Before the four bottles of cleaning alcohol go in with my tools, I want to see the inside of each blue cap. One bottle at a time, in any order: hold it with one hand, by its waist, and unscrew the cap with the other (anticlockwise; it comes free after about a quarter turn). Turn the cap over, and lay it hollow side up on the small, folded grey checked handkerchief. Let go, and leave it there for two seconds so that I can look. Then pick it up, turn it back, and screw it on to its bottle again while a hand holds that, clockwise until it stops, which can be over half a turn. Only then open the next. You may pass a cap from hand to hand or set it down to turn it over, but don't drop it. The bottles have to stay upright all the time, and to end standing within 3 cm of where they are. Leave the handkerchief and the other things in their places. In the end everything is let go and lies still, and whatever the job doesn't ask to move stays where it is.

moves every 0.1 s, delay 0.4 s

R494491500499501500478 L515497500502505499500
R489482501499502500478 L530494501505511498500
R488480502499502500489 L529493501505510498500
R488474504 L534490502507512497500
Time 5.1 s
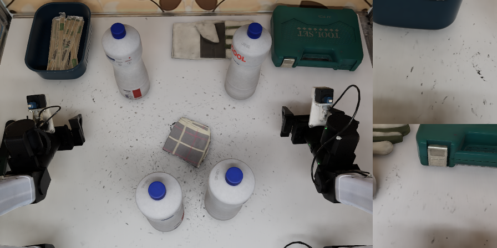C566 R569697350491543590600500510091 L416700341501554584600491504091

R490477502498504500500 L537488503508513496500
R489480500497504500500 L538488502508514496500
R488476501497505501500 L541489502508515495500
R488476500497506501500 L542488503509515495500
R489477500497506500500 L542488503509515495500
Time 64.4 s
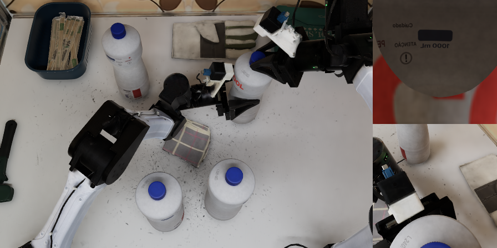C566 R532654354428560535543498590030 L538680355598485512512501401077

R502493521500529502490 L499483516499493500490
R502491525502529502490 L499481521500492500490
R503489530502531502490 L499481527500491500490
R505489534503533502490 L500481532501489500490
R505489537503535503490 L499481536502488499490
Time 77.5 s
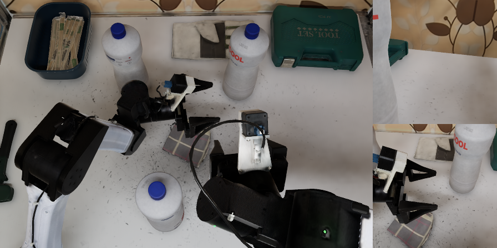C566 R519641304485550585599501517068 L513681344599500515515496401090

R506507482501503497500 L504485484503506497500
R506506486501504497500 L504485486503505497500
R507505489501504498500 L503485488503504497500
R507503492501504498500 L502485490503503497500
R507503493502503497500 L502486491502503498500
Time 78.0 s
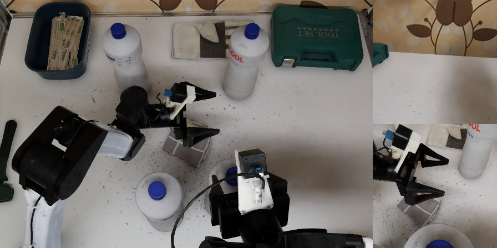C566 R518644290480551584597500523068 L514680337600499506506497400090

R506503494502503497500 L501486491502503498500
R505503494502502496500 L501486491502503498500
R505503494502502497500 L501487491502503498500
R505502496503502497500 L501488492502503498500
R505502499503502496500 L501488493502503498500
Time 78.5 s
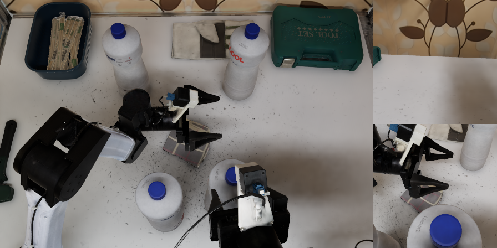C566 R518645285480552583597501522068 L516679334600498503503498400090

R505501502503502496500 L500488494502502498500
R505501503503502496500 L500488495502502498500
R505500503503502496500 L500488495502502498500
R505500503503502496500 L500488496502502498500
R504500502502501497500 L500489496501502498500
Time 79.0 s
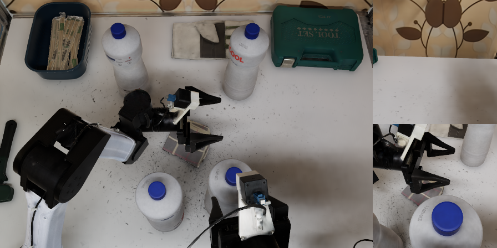C566 R518646282481553583598501522068 L516679333600498502502498400090

R503500501 L500493497
L500497499
hold
hold
hold
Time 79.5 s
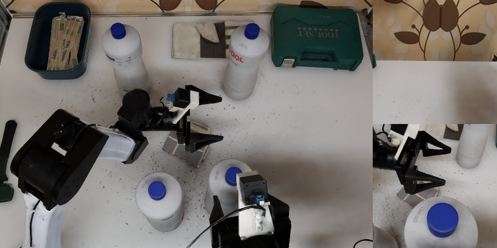C566 R519646283483552584598499521068 L517676332600497500500500400090

hold
R499504506497505499500 L500502501
R499507513493510499500 L500504501
R498513517492511499500 L500504501
R499517517492509500500 L500504501
R497518511493504500500 L500504500
R496518509493503500500 L500504501
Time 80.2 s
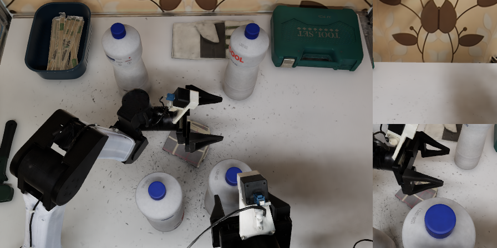C566 R519646284485551584598498519068 L517676332600496500500499400090

R496517507493503499500 L500505501
R497516507493503499500 L500505501
R497516506493502499500 L500505501
R497514504493501499500 L500505501
R497514504494500499500 L500505501
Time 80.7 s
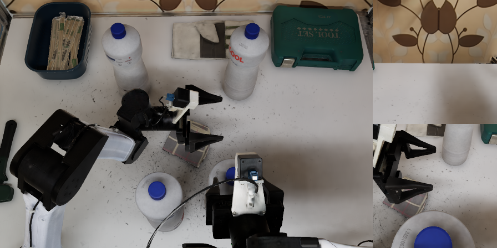C566 R519649291495556583600499506068 L517676332600496500500500400090

R497514504495500499500 L500505501
R497514504496499498500 L500504501
R497511502496499499500 L500502500
R497509500496499499500
R497508499497499499500
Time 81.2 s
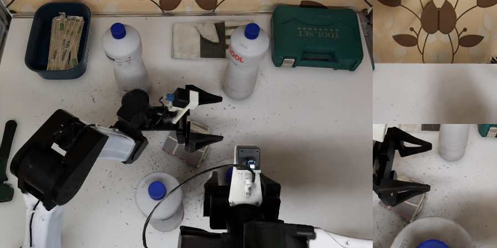C566 R519651293498558581600499503068 L517676332600496500500500400090

R498508499497499499500
R498508499497499499500
R498507499497499499500
R498505500
R499503500
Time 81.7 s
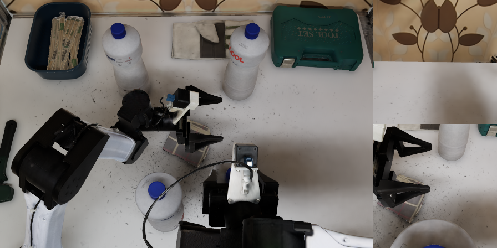C566 R519652294498559581600499503068 L517677332600496500500499400090

hold
hold
hold
hold
R500500500500500500460
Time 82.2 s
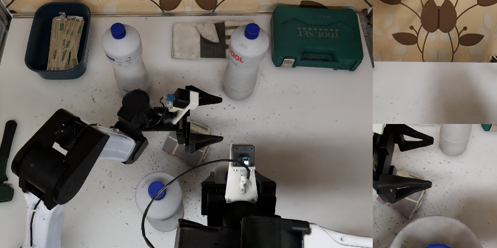C566 R518654294498561579600498504068 L517677332600496500500499400090

R500500500500500500460
R500500500500500500464
R501501499499500500483
R500501499499500500484
R501501499499500500484
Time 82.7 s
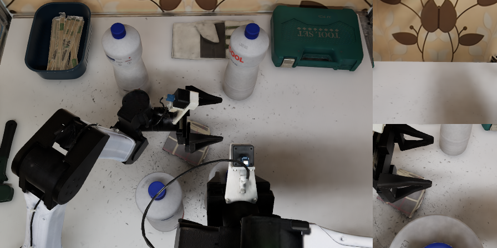C566 R518654294498560580600498504031 L517677332600496500500499400090

R500501499499500500484
R500487499
R500473499
R500474500
R502475501
R504476505507501503490
R504476507508501503490
